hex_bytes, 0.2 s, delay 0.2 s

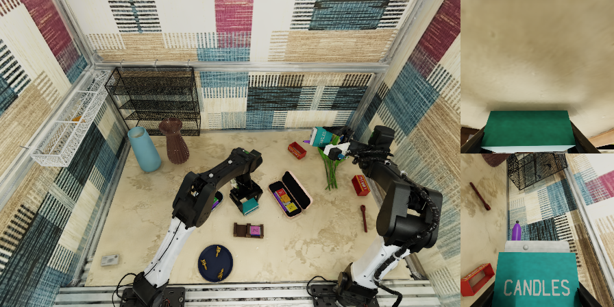R 342 633 592, -77 13 62, 13 -92 36, 70. L 66 856 430, 17 94 -29, 86 1 52, 69. Camera 875, -1 77 63, 100 1 0

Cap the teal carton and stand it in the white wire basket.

8EC70A84880173991B4FF7FA84871C7968547D6518
